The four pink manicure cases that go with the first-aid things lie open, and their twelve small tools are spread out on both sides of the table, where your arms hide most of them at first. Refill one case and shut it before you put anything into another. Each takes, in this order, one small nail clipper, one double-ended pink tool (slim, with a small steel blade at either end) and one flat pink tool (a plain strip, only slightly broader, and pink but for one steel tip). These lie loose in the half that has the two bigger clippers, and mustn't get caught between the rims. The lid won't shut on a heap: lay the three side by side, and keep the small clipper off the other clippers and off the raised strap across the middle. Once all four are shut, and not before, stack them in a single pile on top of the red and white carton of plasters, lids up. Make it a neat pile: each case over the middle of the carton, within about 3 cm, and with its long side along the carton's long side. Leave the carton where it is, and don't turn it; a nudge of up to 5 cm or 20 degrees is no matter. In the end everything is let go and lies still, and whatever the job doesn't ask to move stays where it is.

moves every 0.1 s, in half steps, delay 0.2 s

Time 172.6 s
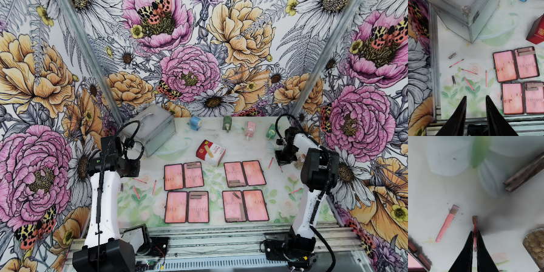C550 R610724382499600502600500503006 L427676348500588548600501498031

R501514489494500500506
R501508489494500500500
R501508489494500500500
R501508491
R502508493
R502508493
R502508493
R502508493
R502508493
R502508493
R502494493
R502480493
R500448494496504501500
R499414498500508500500
R462408480504514501500
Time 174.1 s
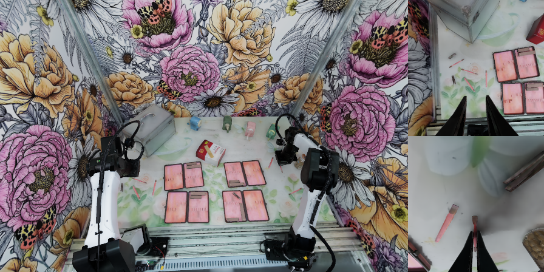C550 R611724382500600502600500503006 L427676348500588548600501498031

R423414457506520500500
R385428421503516501500
R357434407503510501500
R355446406505510503500
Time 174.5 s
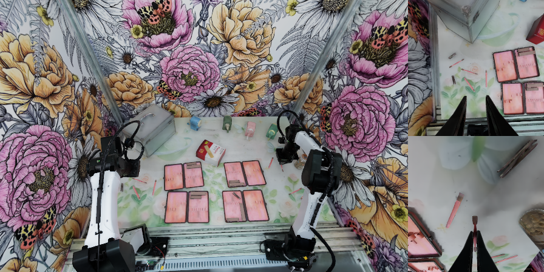C550 R606716378500600500600500496006 L427676348500588548600501498031

R362456410505512503500
R366464417508514504500
R366468421510514505500
R363476420510512505500
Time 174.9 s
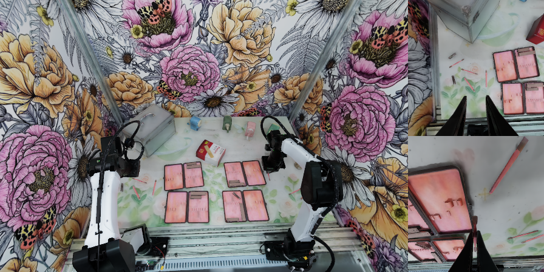C550 R583711362501600498600499496006 L427676348500588548600501498031

R361480420511512507500
R359486421511510509500
R359490421509508510500
R359492432512500513500
